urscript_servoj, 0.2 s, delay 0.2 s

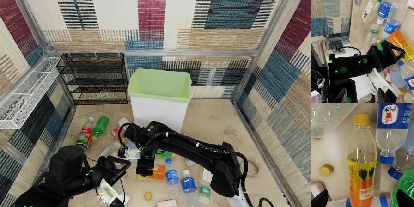R joints 57 126 118 -74 -3 -27, 244 82 116, 1 14 -99, 99 -11 -1, 92. L joints -23 37 54 -52 31 112, 156 144 287, 44 -75 -49, -21 44 -87, 40. Camera -64 62 804, 70 -5 -71, -5 -100 1
servoj([0.9983, 2.1951, 2.0578, -1.2949, -0.0567, -0.4752]) # right
rq_move(1) # right
servoj([-0.4008, 0.6393, 0.9471, -0.9011, 0.5497, 1.9633]) # left
rq_move(145) # left

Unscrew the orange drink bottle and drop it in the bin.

servoj([0.9950, 2.1696, 1.9723, -1.2236, -0.0597, -0.4791]) # right
rq_move(50) # right
servoj([-0.4008, 0.6393, 0.9462, -0.8985, 0.5506, 1.9613]) # left
rq_move(142) # left
